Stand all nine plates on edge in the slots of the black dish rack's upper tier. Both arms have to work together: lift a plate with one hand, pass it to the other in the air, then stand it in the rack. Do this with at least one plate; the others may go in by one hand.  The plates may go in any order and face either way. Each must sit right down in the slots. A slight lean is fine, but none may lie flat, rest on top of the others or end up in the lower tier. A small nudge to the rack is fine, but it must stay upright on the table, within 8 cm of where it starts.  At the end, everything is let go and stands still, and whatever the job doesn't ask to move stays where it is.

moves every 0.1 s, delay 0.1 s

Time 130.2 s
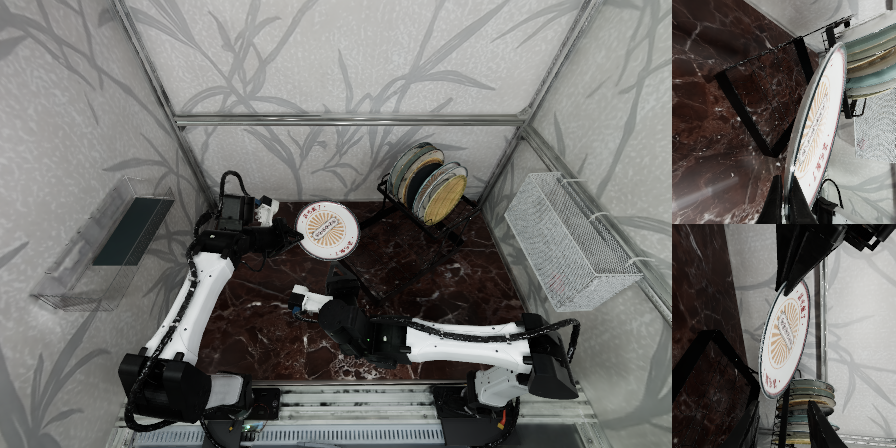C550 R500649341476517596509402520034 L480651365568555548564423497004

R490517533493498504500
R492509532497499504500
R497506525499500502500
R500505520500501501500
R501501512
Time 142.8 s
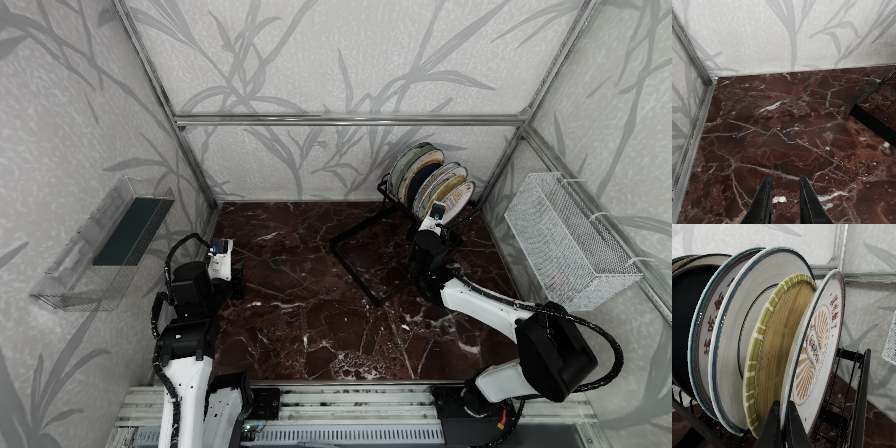C550 R572652386540498592592502460005 L440658349508544590600501491018

R501496499
R501497499
hold
hold
hold
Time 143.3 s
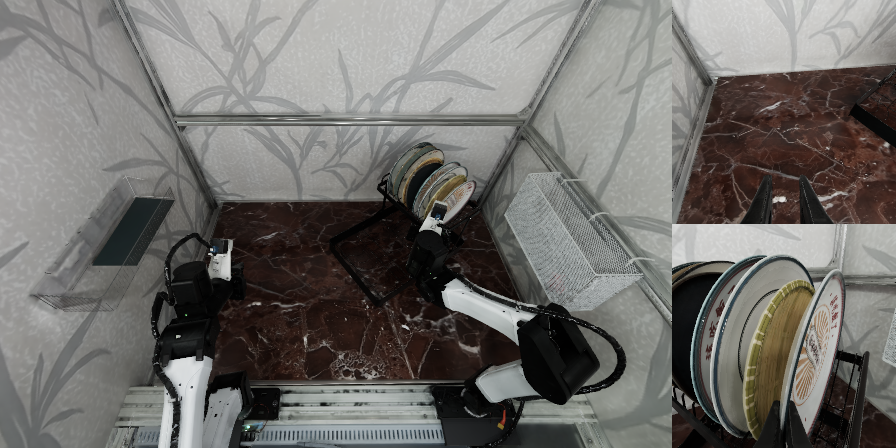C550 R572651385540497592592504460005 L440658349508544590600501491018

R501504500499501500515
R502507500498502499515
R503510488495505497512
R503515476492507495500
R498510463492508494500
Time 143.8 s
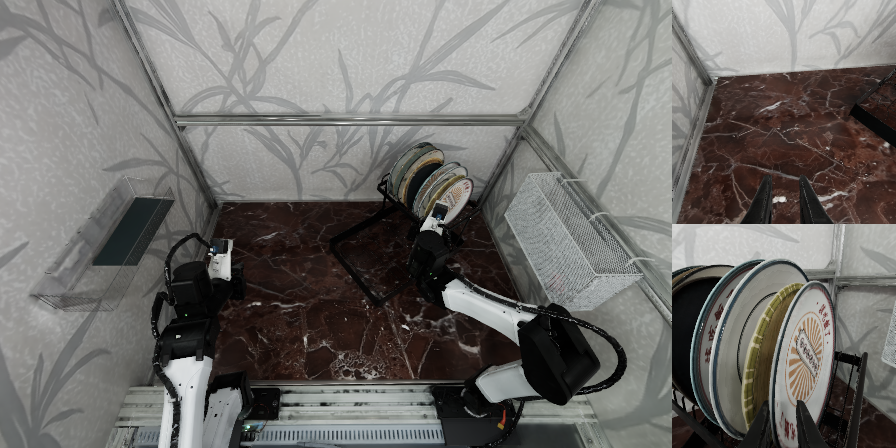C550 R573650383541497591591504459018 L440658349508544590600501491018

R491504456493507494500
R484496453495505495500
R482494453496503496500
R481495464497501498500
R482498476497499498500
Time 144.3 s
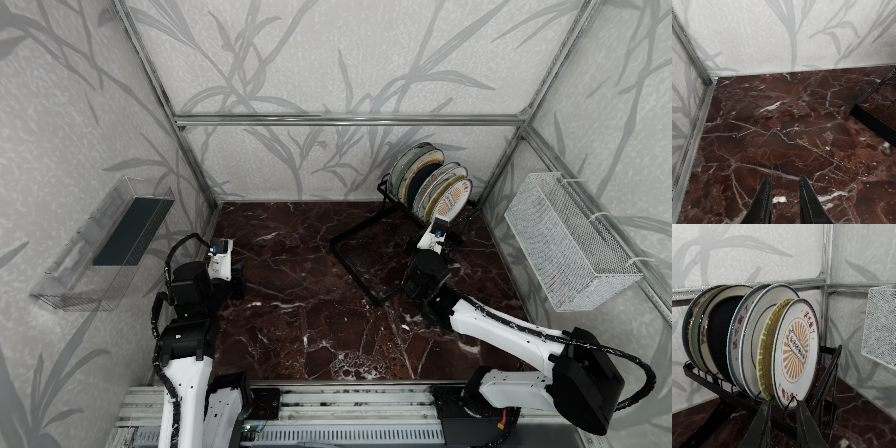C550 R565642365540494592591509461018 L440658349508544590600501491018

R489506490495501496500
R494509497495501495500
R497509499495502495500
R497508500495501495500
R497508500495501495500
